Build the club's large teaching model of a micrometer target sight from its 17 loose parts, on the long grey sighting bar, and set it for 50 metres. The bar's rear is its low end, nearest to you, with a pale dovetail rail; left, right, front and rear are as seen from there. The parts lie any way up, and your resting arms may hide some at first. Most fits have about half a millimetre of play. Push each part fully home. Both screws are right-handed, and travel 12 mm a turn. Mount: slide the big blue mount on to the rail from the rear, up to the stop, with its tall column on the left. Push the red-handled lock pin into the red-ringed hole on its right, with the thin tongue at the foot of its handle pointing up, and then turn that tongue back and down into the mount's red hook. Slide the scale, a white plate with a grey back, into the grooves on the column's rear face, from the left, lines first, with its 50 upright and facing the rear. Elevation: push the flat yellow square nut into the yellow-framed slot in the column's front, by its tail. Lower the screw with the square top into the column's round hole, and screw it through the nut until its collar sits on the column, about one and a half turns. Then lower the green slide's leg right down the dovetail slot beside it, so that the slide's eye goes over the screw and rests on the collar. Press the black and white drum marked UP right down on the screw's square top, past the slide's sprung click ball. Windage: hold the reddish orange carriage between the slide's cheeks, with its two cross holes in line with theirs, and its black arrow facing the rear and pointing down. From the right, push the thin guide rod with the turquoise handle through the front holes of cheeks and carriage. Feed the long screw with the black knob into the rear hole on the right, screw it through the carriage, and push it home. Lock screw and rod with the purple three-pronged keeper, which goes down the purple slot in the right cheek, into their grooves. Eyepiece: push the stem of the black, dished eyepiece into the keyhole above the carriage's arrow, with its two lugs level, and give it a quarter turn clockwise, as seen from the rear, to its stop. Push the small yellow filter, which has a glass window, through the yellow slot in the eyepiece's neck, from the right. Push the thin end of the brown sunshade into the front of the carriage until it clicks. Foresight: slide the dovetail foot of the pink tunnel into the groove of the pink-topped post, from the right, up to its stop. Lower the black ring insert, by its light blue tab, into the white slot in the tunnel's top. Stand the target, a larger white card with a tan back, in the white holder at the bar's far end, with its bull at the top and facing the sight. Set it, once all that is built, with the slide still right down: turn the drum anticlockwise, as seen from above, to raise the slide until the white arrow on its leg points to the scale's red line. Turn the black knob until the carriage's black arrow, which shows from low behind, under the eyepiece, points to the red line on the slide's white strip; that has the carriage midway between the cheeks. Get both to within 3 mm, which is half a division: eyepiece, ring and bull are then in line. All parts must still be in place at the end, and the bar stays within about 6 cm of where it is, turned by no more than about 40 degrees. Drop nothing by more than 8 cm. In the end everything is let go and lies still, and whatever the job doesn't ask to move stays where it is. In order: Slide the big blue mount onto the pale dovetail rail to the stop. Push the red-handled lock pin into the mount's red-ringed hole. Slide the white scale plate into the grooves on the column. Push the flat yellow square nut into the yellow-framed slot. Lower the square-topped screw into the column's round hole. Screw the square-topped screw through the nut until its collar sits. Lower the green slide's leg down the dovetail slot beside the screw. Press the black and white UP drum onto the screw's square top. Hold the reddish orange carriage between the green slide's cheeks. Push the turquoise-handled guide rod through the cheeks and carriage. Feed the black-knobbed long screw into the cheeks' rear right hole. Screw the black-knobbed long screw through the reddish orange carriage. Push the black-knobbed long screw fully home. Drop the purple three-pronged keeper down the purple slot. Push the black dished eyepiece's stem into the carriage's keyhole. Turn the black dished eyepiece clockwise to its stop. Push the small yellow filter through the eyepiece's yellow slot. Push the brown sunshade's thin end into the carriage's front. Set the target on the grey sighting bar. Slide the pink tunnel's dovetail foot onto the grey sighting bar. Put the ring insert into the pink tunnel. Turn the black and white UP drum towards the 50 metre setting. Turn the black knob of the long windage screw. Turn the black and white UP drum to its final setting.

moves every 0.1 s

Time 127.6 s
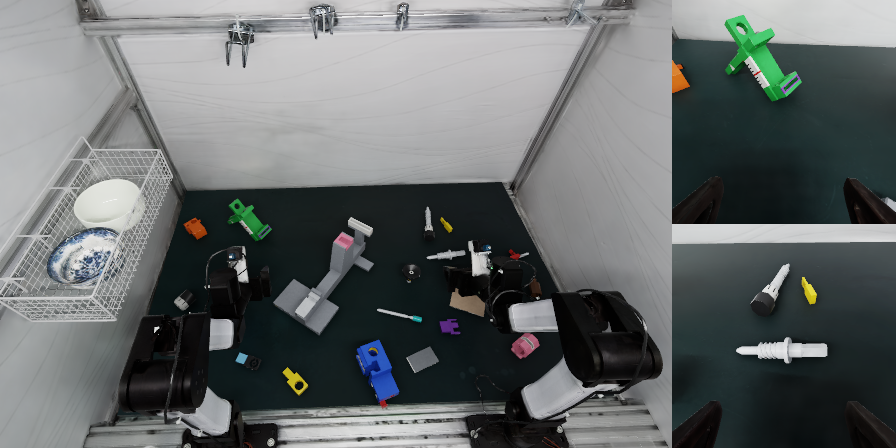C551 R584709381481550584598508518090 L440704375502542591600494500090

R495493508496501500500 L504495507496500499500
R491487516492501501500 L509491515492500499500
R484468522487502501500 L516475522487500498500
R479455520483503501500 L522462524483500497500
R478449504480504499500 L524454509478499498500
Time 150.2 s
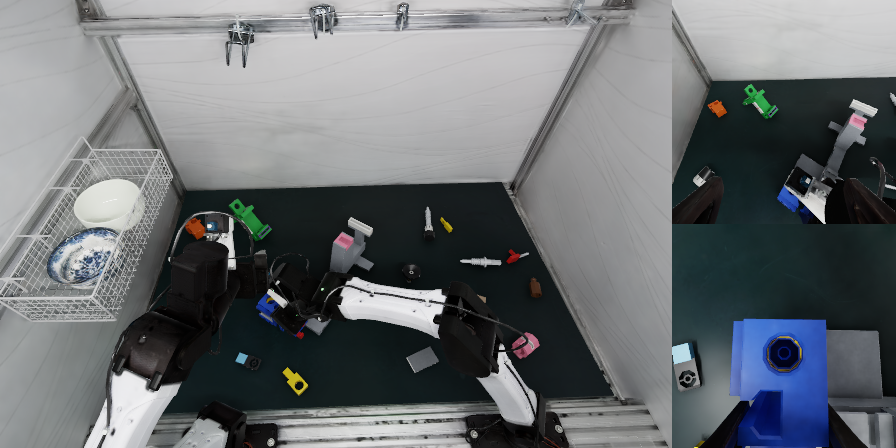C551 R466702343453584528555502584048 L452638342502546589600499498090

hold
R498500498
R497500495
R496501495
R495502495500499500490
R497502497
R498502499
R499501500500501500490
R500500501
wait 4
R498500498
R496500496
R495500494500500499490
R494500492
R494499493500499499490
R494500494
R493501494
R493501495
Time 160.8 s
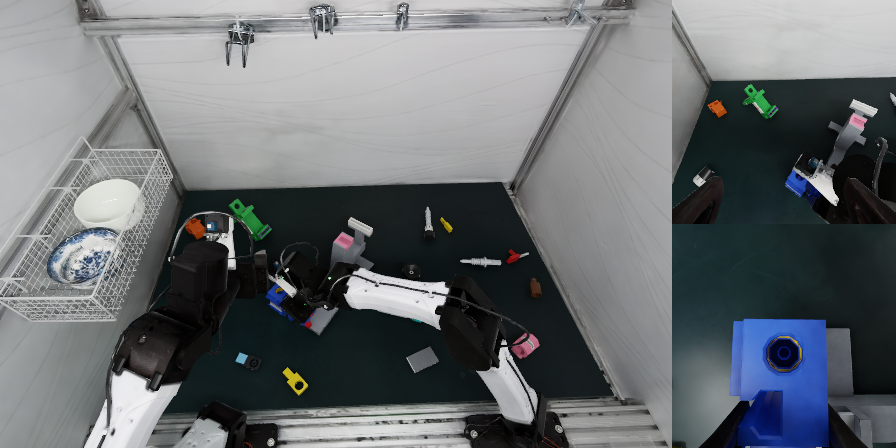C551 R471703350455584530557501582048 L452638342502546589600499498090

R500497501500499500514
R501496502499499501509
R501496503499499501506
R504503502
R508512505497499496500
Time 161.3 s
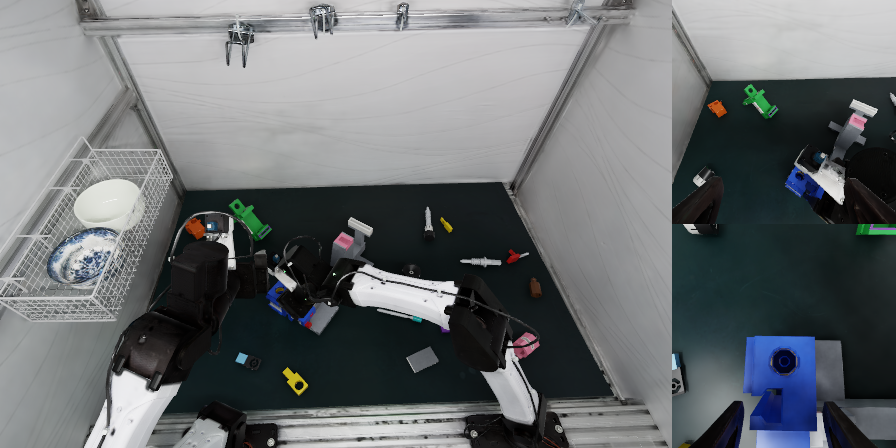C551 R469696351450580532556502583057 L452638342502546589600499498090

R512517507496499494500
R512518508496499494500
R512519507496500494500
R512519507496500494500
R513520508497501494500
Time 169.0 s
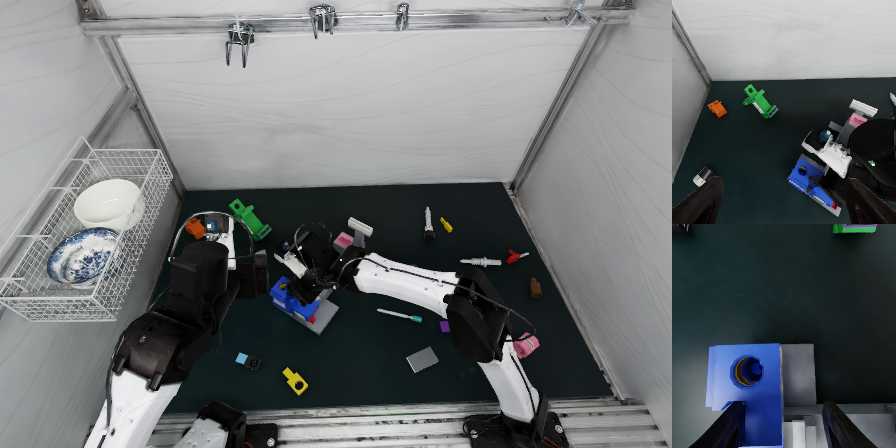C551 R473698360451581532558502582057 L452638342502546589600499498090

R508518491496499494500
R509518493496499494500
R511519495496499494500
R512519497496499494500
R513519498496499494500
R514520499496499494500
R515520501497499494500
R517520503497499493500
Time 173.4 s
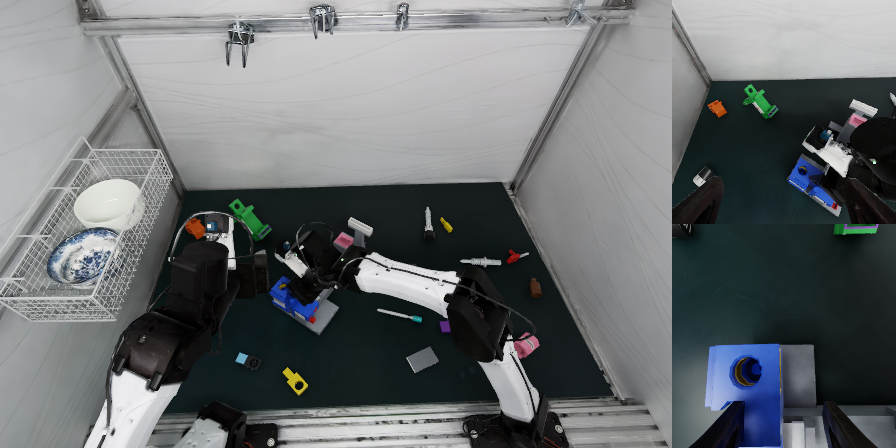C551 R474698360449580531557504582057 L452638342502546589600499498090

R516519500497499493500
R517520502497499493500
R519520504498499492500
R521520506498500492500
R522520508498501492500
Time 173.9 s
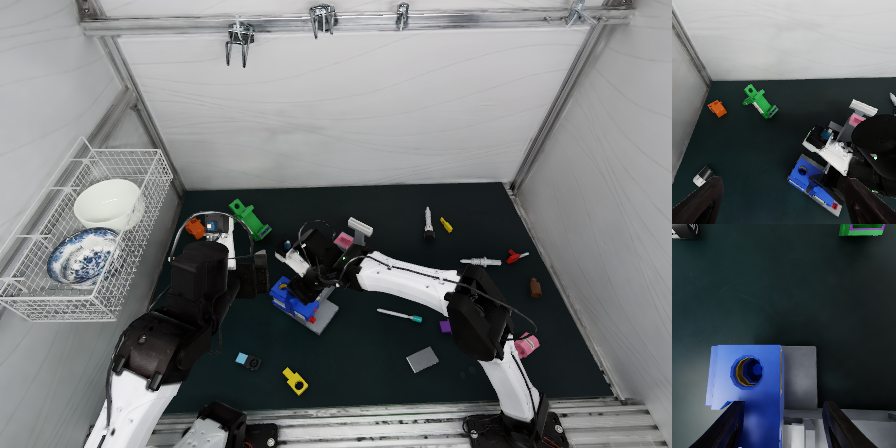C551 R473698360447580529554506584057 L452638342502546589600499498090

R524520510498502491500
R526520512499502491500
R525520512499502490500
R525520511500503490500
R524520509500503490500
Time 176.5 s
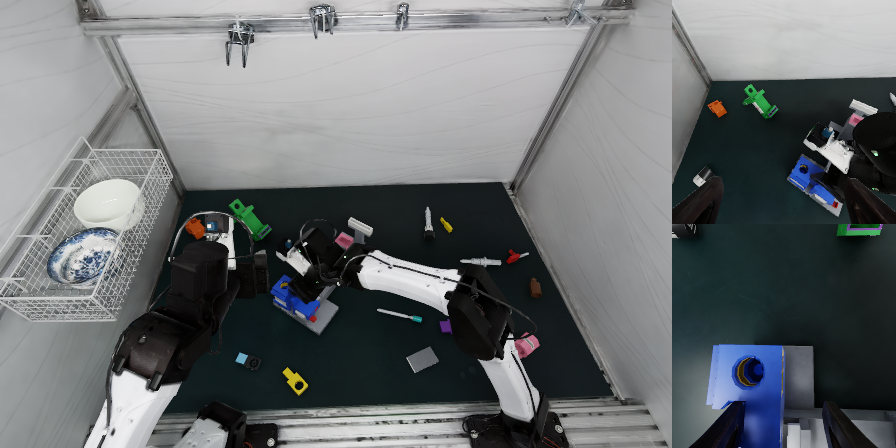C551 R474698361447580529554505584057 L452638342502546589600499498090

R509517489499502491500
R511518492498502492500
R513518496498502492500
R515518498497502492500
R516519500497502492500
R517519500498501492500
R518519502498501492500
R520520505497501492500
R521520507498501492500
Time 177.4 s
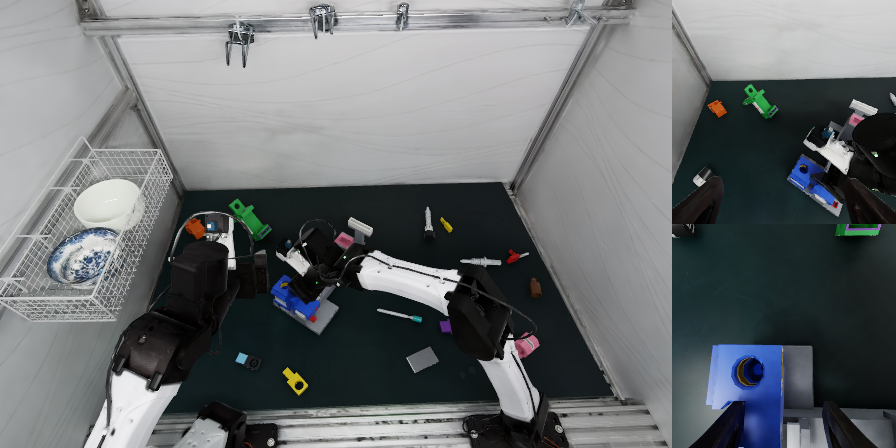C551 R474698361448580530555505583057 L452638342502546589600499498090

R521520506498501492500
R523520508499502491500
R525520511499502491500
R525520511499503491500
R526520513499503490500
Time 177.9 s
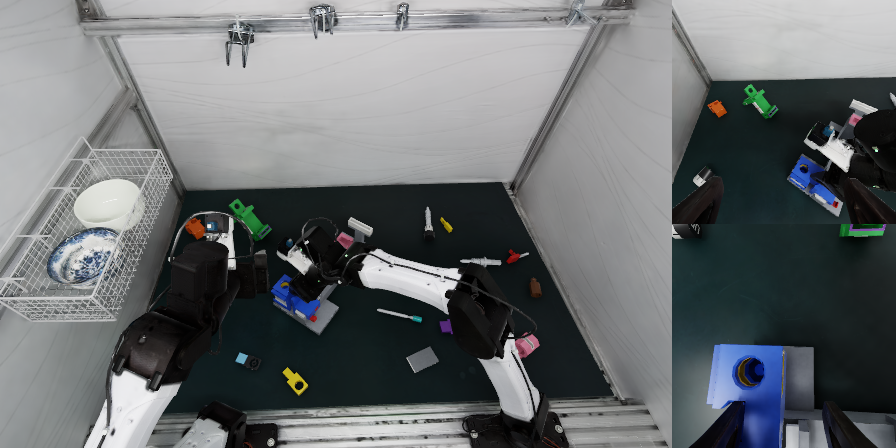C551 R474698362446579527553507584057 L452638342502546589600499498090

R528520515500504490500
R527520513500504490500
R526520512500504490500
R525520511500504489500
R525520511500504489500
R525520511500504489500
R525520511500504489500
R525520511500504489500
R525520511500504489500
R525520511500504489500
R525520511500504489500
R525520511500504489500
R525520511500504489500
R525520511500504489500
R525520511500504489500
R500500500500500500500
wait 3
R501494500
R501487499
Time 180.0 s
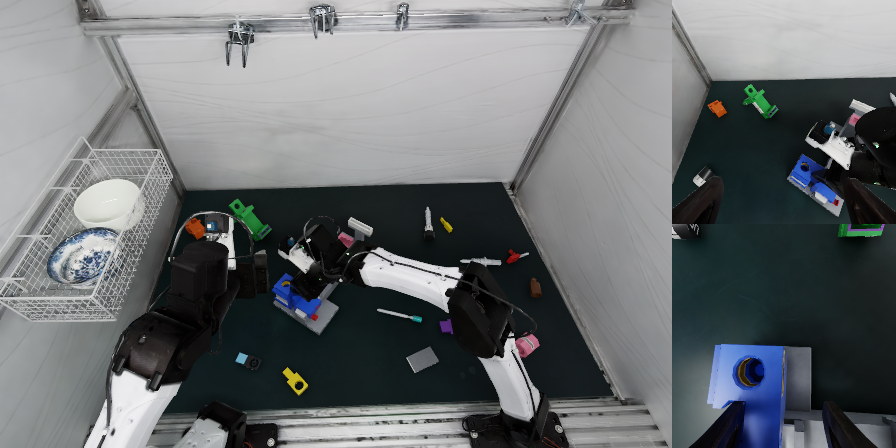C551 R475698362445579527553507585057 L452638342502546589600499498090

R501483497
R500479495
R502480490501501495526
R503481484500503491526
R504487482500503491521
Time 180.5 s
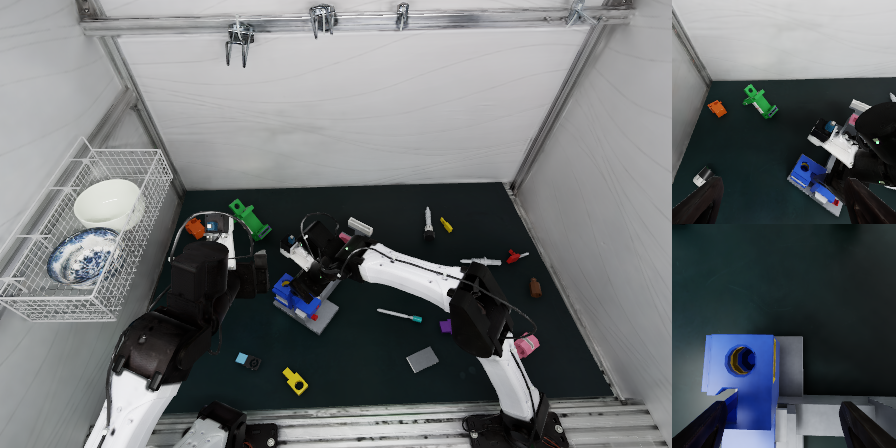C551 R478697362454584528556503583083 L452638342502546589600499498090

R501494477500502492507
R500503476499500496500
R500510473498498497500
R500512472497497498500
R500516473497496497500
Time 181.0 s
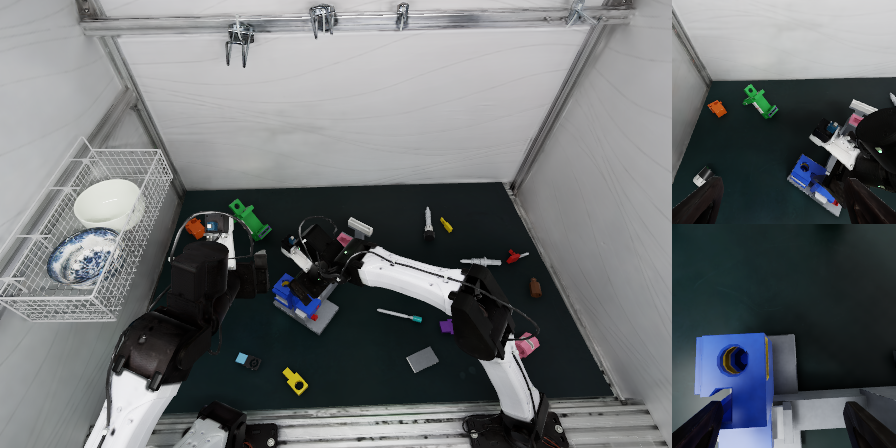C551 R478696363456583534561500580088 L452638342502546589600499498090

R501520474496495495500
R501522474495495494500
R503522472494494493500
R504524472494494493500
R504526472493494492500
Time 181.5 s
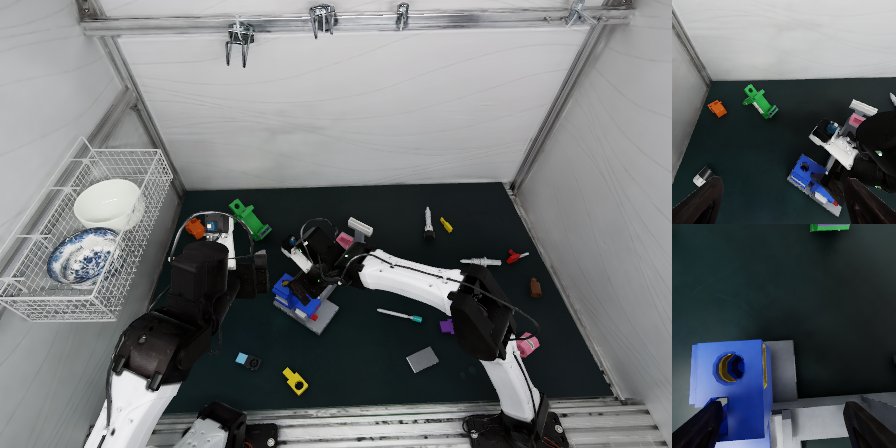C551 R478697364454581537562500579088 L452638342502546589600499498090

R505528472493494492500
R506530472492494491500
R506530471492494491500
R507529470492494491500
R507529471492494491500
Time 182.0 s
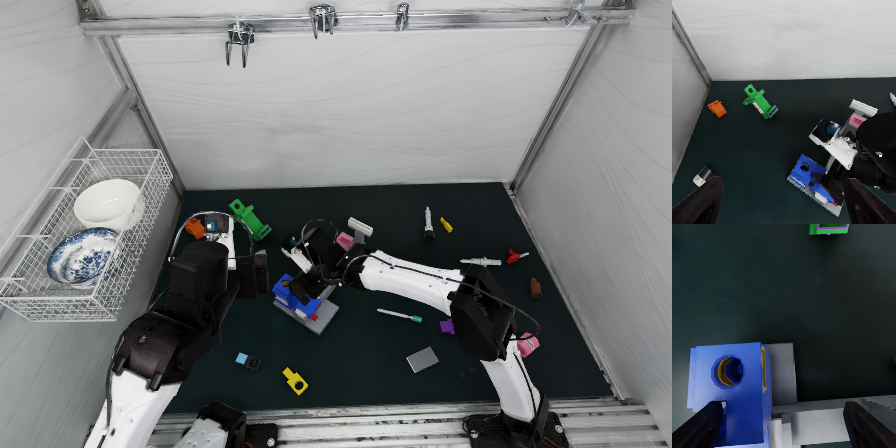C551 R477697364453580537562500579088 L452638342502546589600499498090

R507529471491494490500
R507529470491494490500
R507529470491494490500
R507529470491494490500
R507529470491494490500
R507529470491494490500
R507529470491494490500
R507529470491494490500
R507529470491494490500
R507529470491494490500
R500500500500500500500
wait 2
R498501496
R498496496
R499491498
R501487498
R501483498
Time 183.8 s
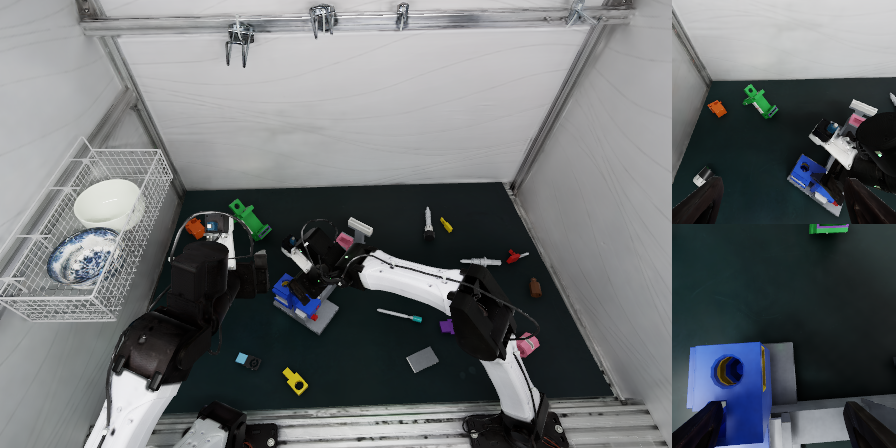C551 R477697364453580537562500579088 L452638342502546589600499498090

R501477497501499501500
R501472497
R501467497502499503500
R501463497502499503500
R499464498502499504500
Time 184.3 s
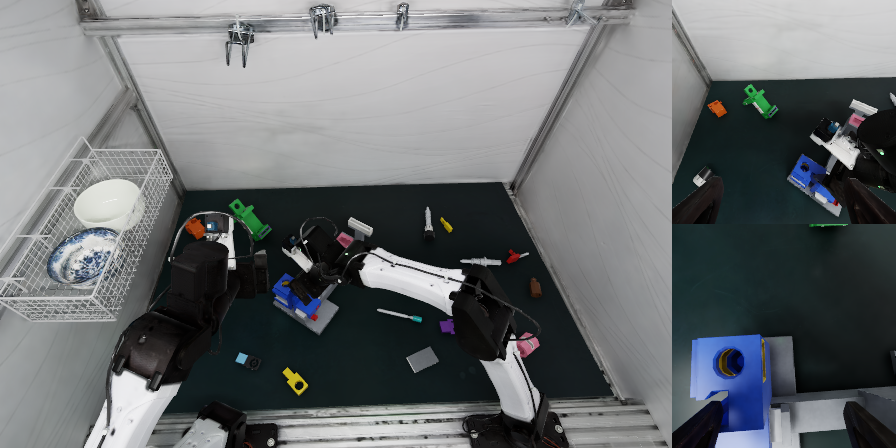C551 R479696363456582535562499579088 L452638342502546589600499498090

R499465499503499505500
R497466500504499506500
R496467501504499506500
R496467501504499506500
R496467501504499506500
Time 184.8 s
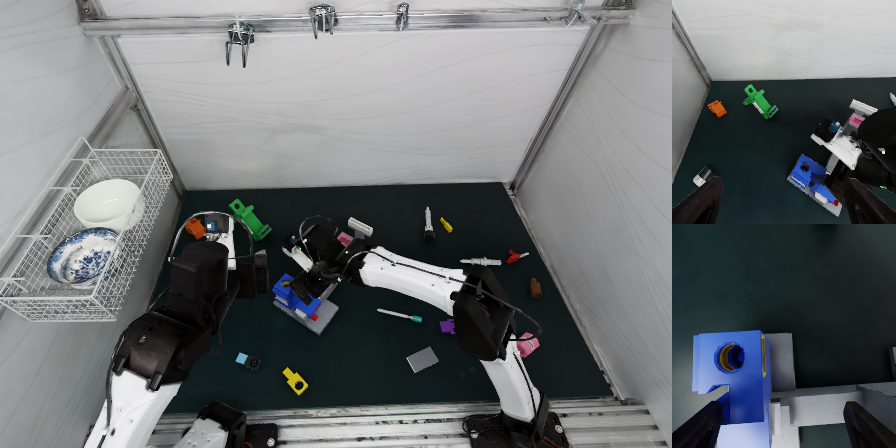C551 R480696363457583535562499579088 L452638342502546589600499498090

R496468501504499506500
R495470502504500507500
R490472505505500509500
R487474507505500509500
R487480508505501508500
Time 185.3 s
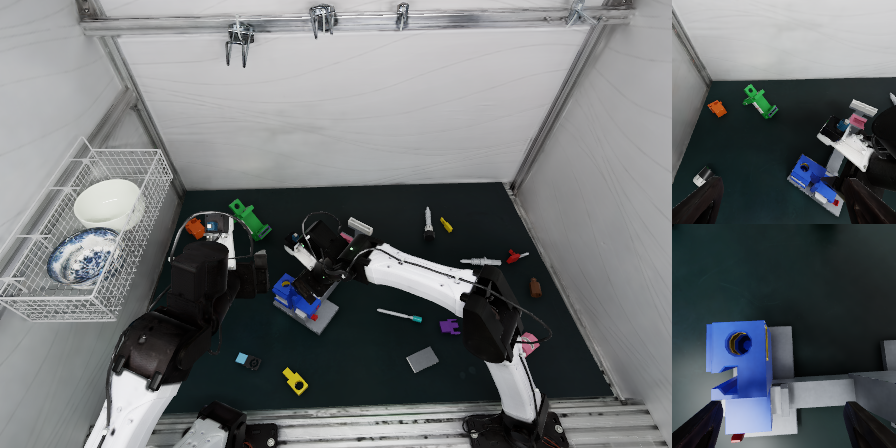C551 R481691361457583534561499579088 L452638342502546589600499498090

R489487507504501507500
R492493505503501505500
R496497503
hold
R501502500
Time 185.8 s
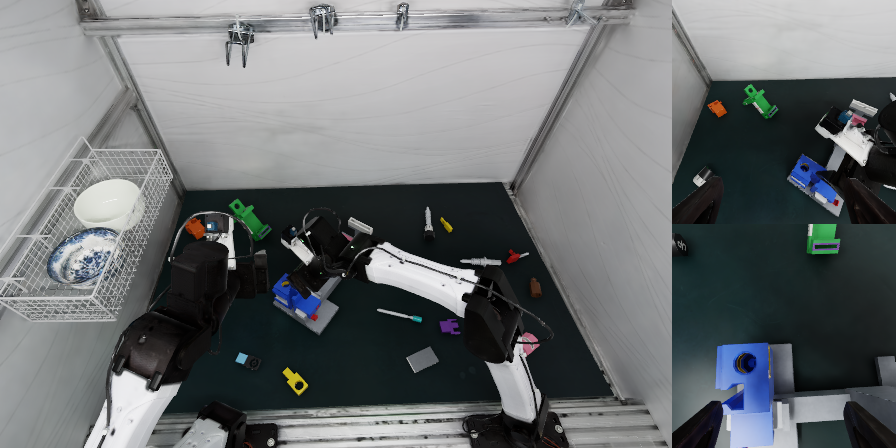C551 R478687363452579537561500579088 L452638342502546589600499498090

R502504499
R502505498
R502505498
R502503499
R502502500
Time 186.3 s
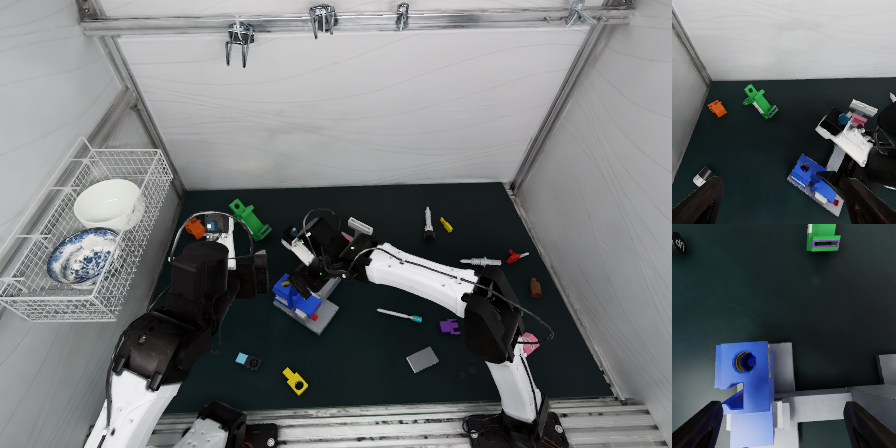C551 R479688363452580537561500579088 L452638342502546589600499498090

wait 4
R499503492497498497500
R496506483495496495500
R496508477494494493500
R492509472493493492500
R493516474493493493500
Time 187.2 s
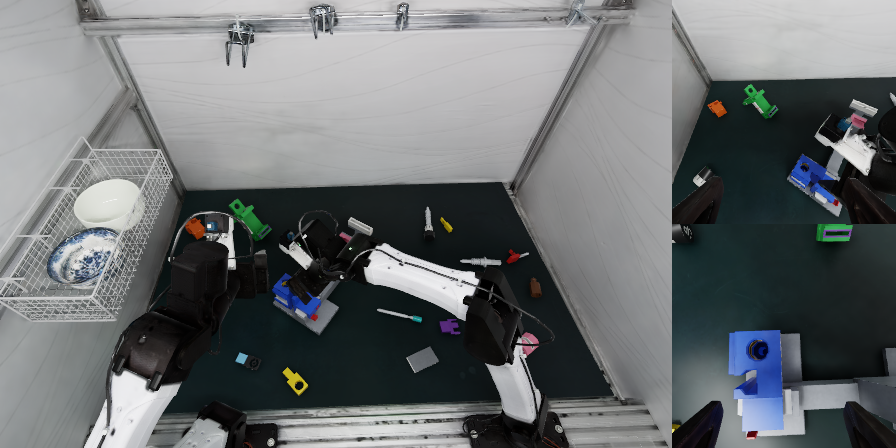C551 R478687358454582533559500581088 L452638342502546589600499498090

R496523479493494493500
R499532485494496493500
R500535489495497494500
R500539490496498494500
R497537492497498496500
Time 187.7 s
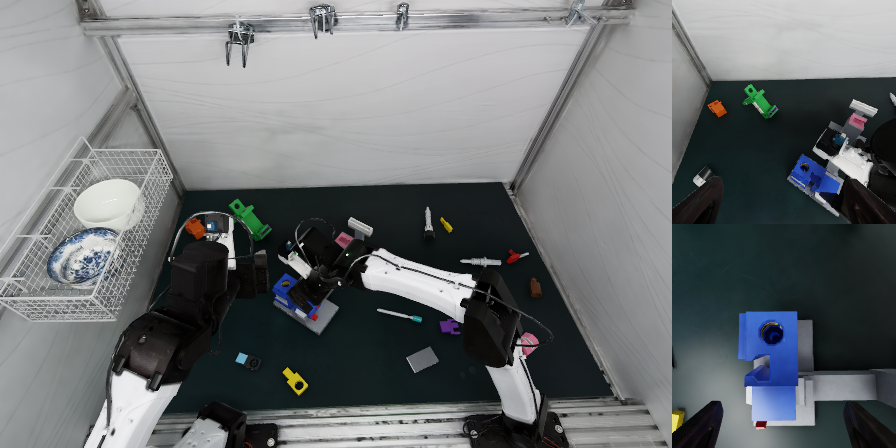C551 R479691354457585529557501582088 L452638342502546589600499498090

R494533496498498498500
R493530498498498499500
R493526499
R494527499498498498500
R495528499498498498500
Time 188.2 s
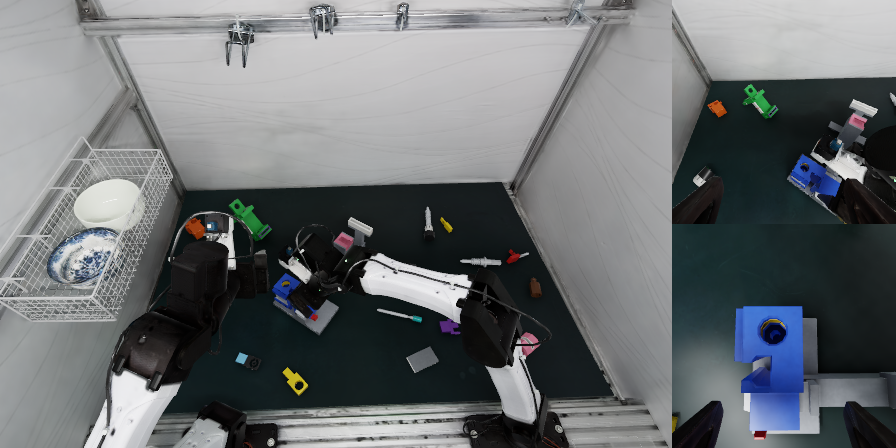C551 R479695354456585529557501582088 L452638342502546589600499498090

R496531498497498497500
R497530498497498497500
R496530498497498497500
R497530498497498497500
R497532499497498497500
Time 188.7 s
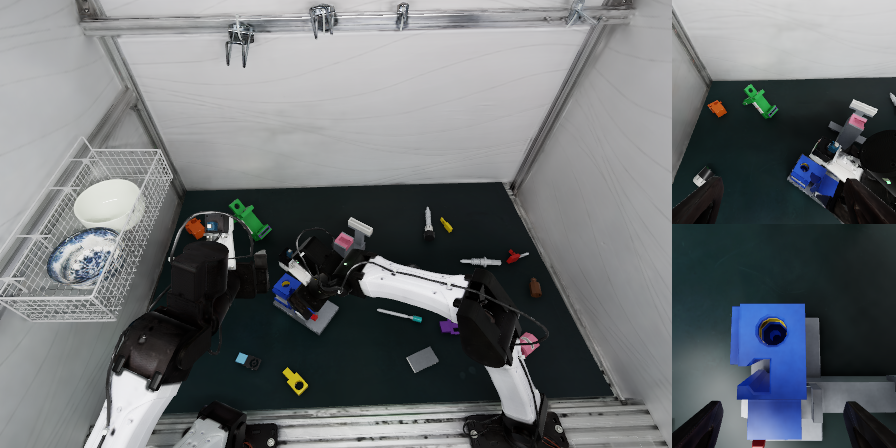C551 R479698354456585529557501582088 L452638342502546589600499498090

R497531499497499497500
R497528499497499497500
R498525499497499497500
R498523498497498497500
R499523498497498497500
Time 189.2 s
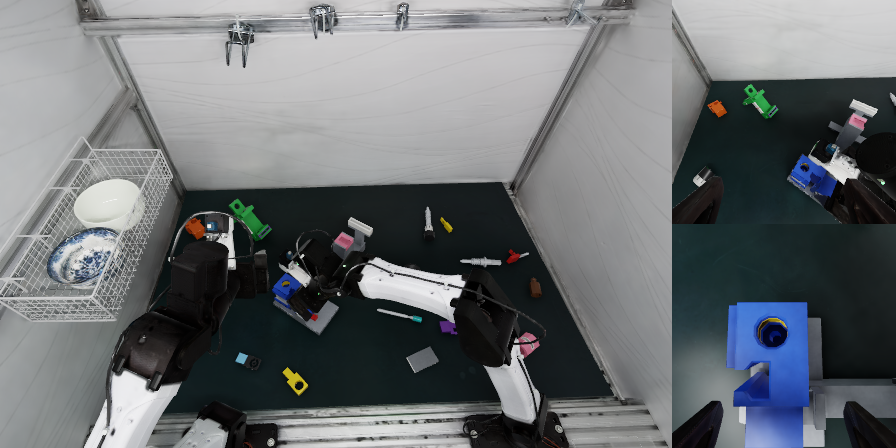C551 R478700354456585529557501582088 L452638342502546589600499498090

R499524498497498496500
R500521498498499497500
R500514498499499497500
R499503499
R498497500
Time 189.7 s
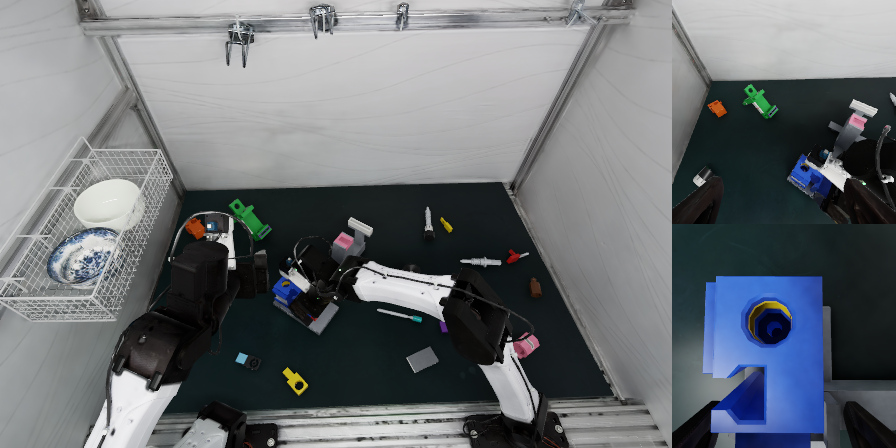C551 R479707354459587527556501583088 L452638342502546589600499498090

R498496500
R498496500
R498496500
R498496500
R498496500
R498497500
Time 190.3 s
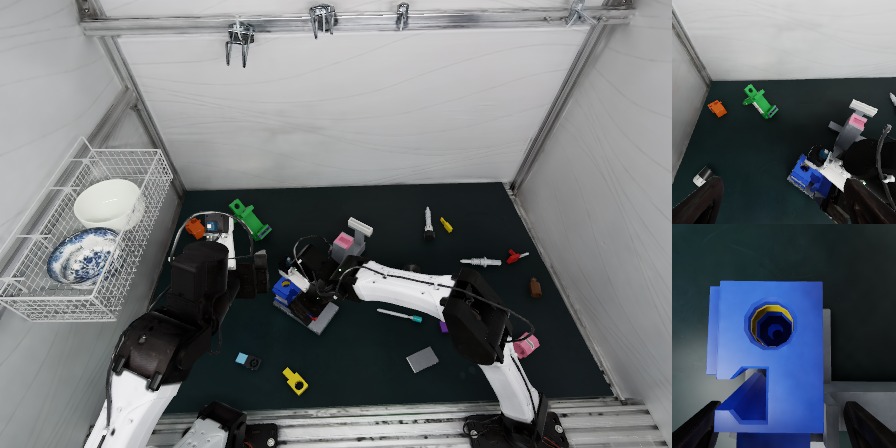C551 R478706354458587527556501583088 L452638342502546589600499498090

hold
hold
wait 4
R503500503
R505500505
R506500508
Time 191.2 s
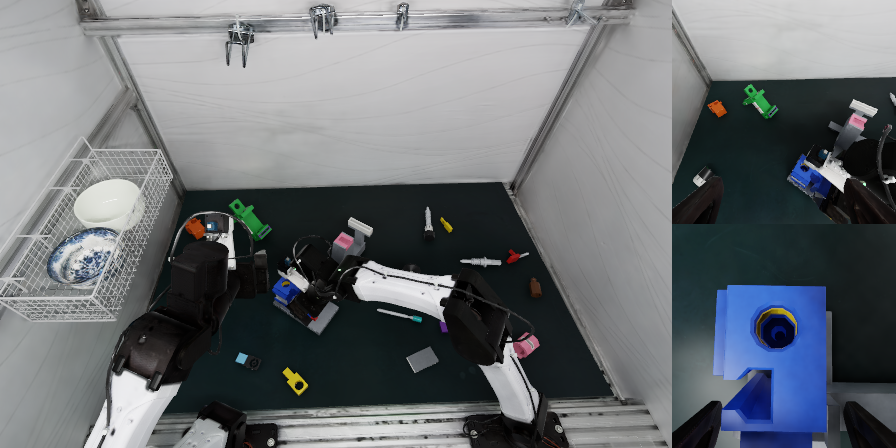C551 R478706354458587527555501583088 L452638342502546589600499498090

R507500510
R508499510
R509499512
R509499513
R508499512
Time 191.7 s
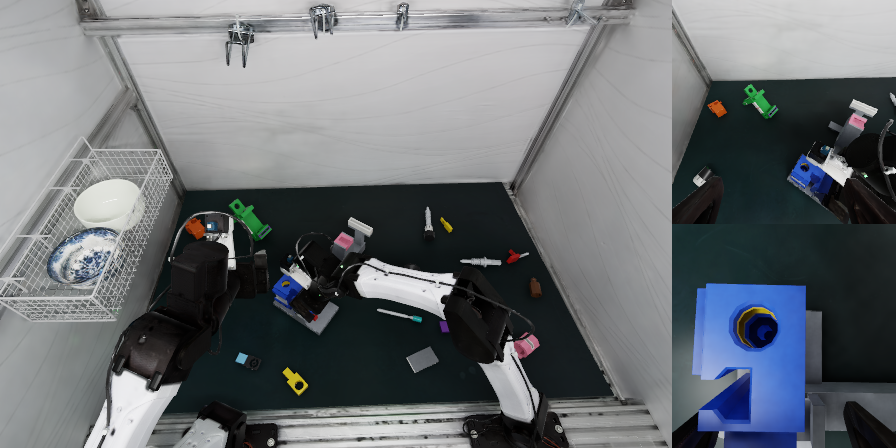C551 R479706356459587527555500583088 L452638342502546589600499498090

R507498511
R507499511
R506499509
R506500508
R505500507
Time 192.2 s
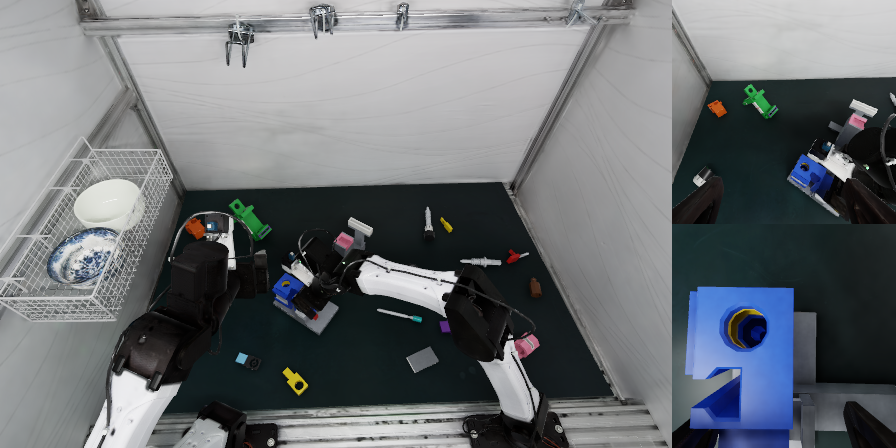C551 R480705357458587527554501584088 L452638342502546589600499498090

R505500508
R505500508
R505500508
R505501507
R504501506
R502501503
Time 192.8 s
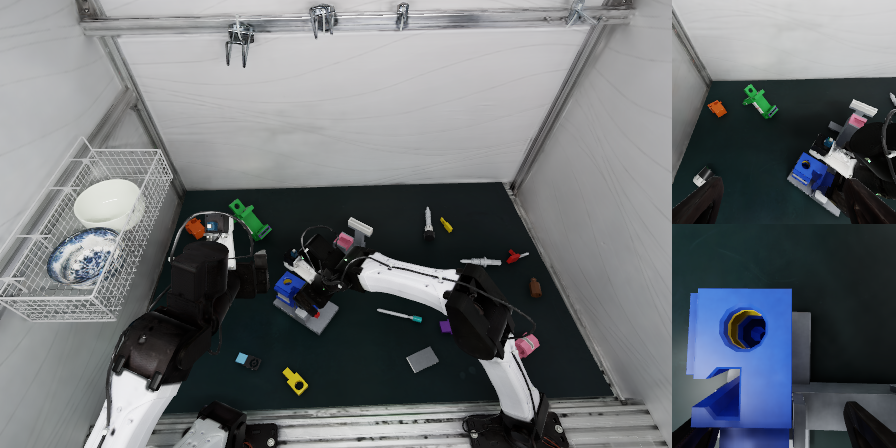C551 R481705359458587526555502584088 L452638342502546589600499498090

R501501502
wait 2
R501501502
R502501503
R503501504
R503501505
R503501504
R502501503
R502501503
R502501503
R502501503
R502501503
R502501503
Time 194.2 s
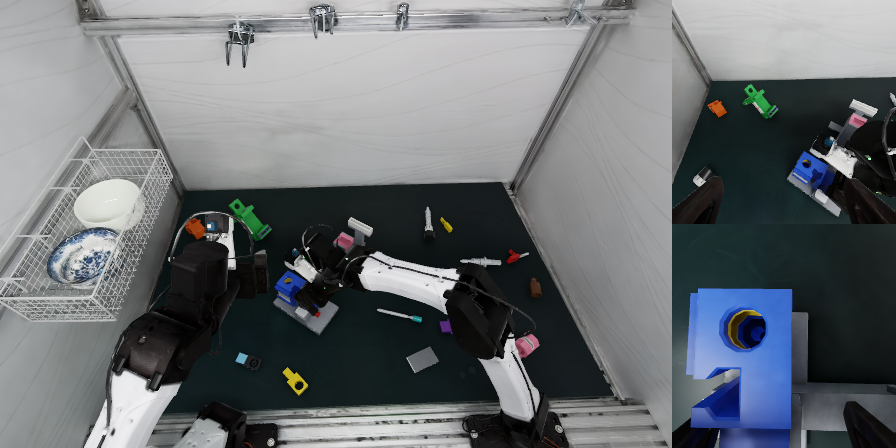C551 R481705359457587526555502584088 L452638342502546589600499498090

R502501503
R502501503
R502501503
R502501503
R502501503
R502501503
R500498498
R498496493
R500490493
R502483492501501500500
R504474491
R506465489
R513453491501503501500
R519443493502505502500
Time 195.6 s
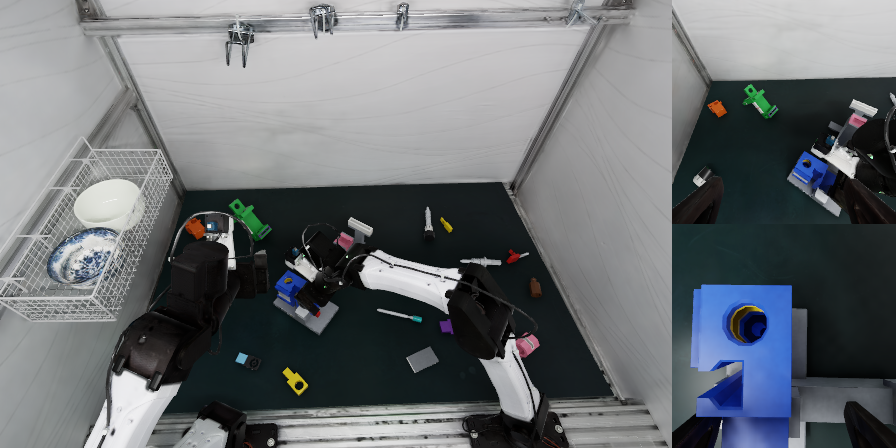C551 R482704359459588525555502584089 L452638342502546589600499498090

R534433502502512503500
R542428508502517505500
R541438505500518505492
R537451500498517505492
R531463495497515504495
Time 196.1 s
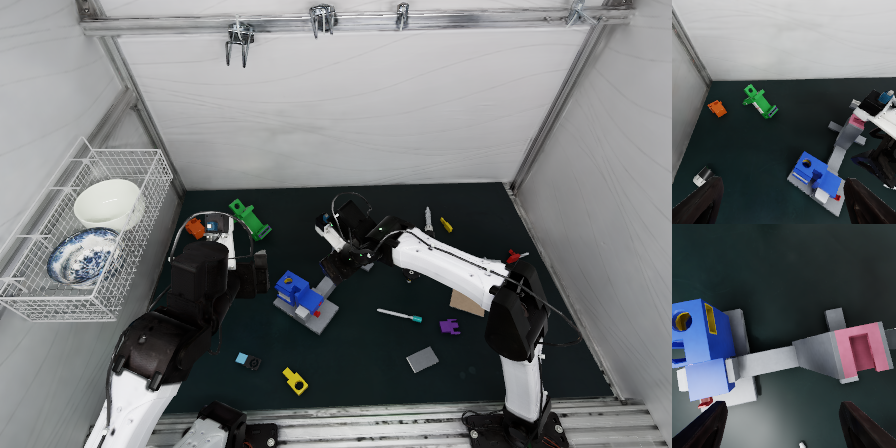C551 R501685369467586538573498568081 L452638342502546589600499498090

R531470495497515504495
R532471496498516504495
R530472495499515505500
R532475495499516504500
R533479495499517504500
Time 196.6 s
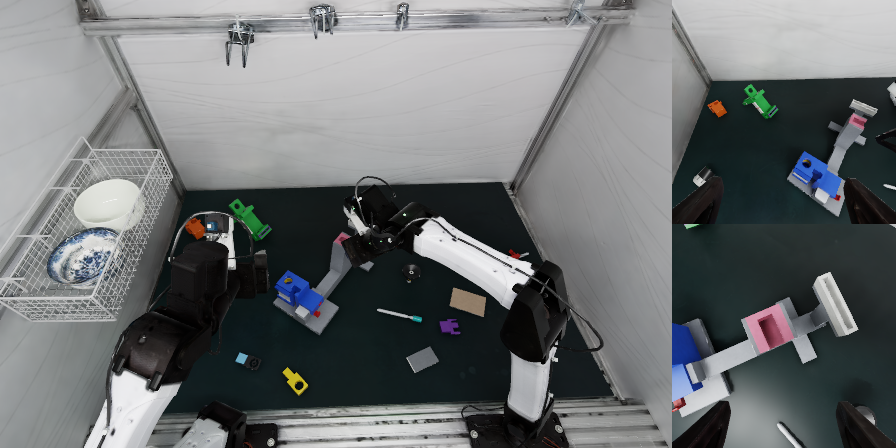C551 R515679376476586546587498550077 L452638342502546589600499498090

R529483494498515504500
R531486495499516503492
R532487495499517503492
R527487493500515504500
R529488494500516504500
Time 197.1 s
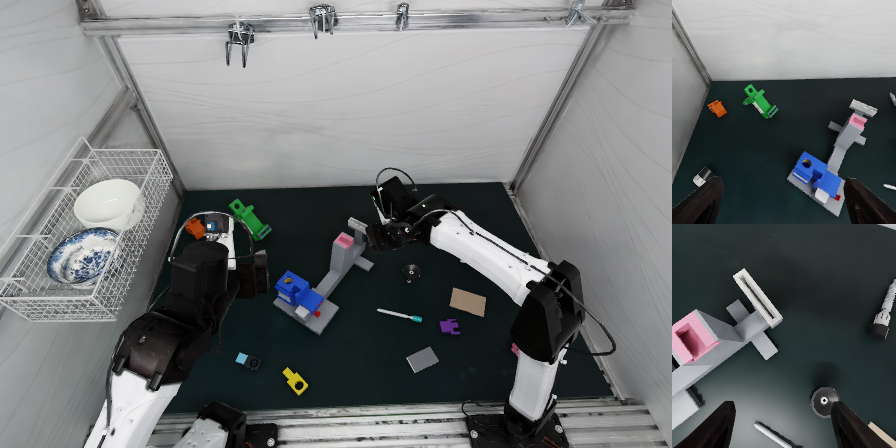C551 R530678381488586550596497528070 L452638342502546589600499498090

R532489495501517504500
R526489494501515504500
R528491495501516503493
R529492496502517504493
R525493494502515503500
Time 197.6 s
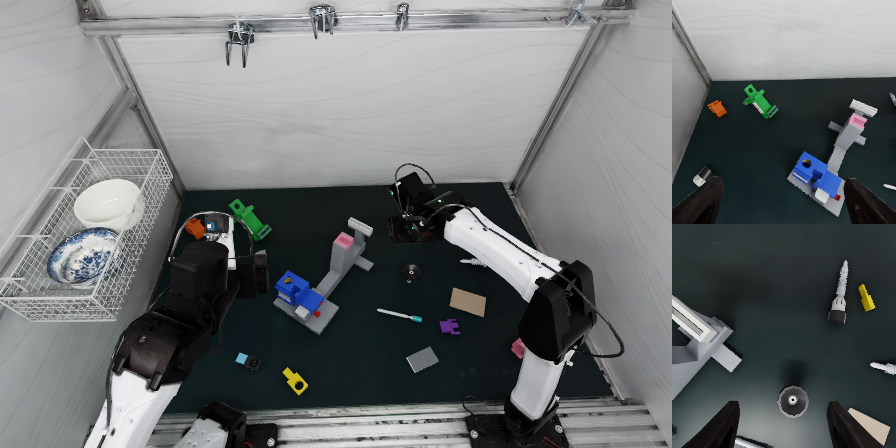C551 R546679386501585553600495505063 L452638342502546589600499498090

R528495495503516503500
R528494497504517504500
R523494496504515504500
R525494498505516504493
R526495499506517504493
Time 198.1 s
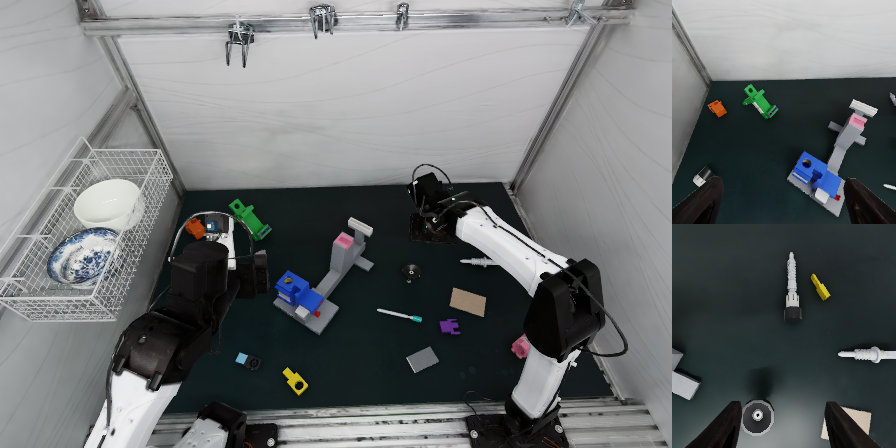C551 R559682389514585552599493485060 L452638342502546589600499498090

R522495498506515504500
R525497498507516503500
R525498499507517503500
R521498498507515503500
R524499498507516503493
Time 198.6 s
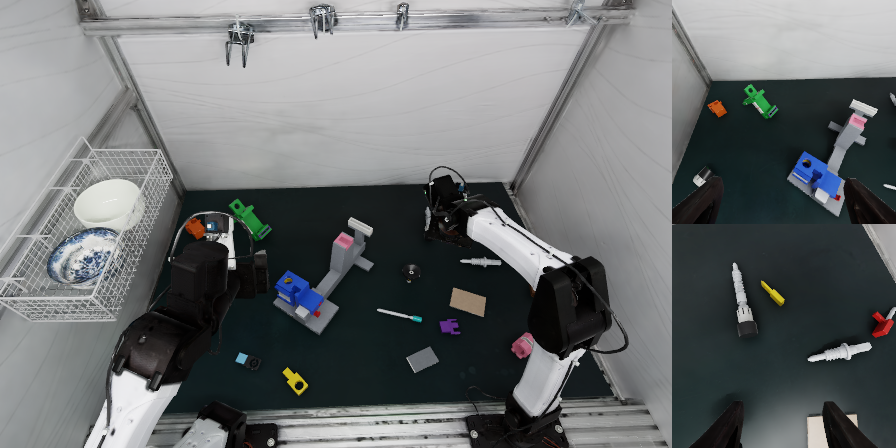C551 R574686391527582550592492463057 L452638342502546589600499498090

R526503498507517502493
R522503497506515502500
R524505497507516501495
R525509497507516501495
R522511496506515501500
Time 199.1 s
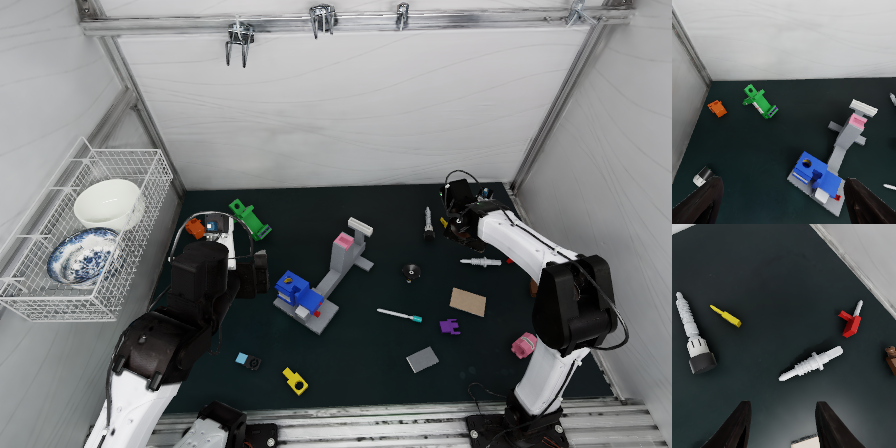C551 R589689392539579547582493443046 L452638342502546589600499498090

R524513496506516501500
R525516496506516501500
R522518495505515500500
R524521493505516500500
R524520494506516500500
